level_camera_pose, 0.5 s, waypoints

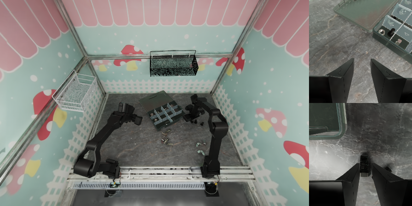R 321 859 527, 0 100 1, 90 0 44, 17. L -160 739 483, 28 74 61, 91 -1 -41, 23. Camera 895, 0 77 64, 100 0 0
R580715382500600501590500544017 L460685371528574561591499459023

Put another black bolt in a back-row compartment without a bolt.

R580719382500600501590500544000 L460685371528574561591499459024
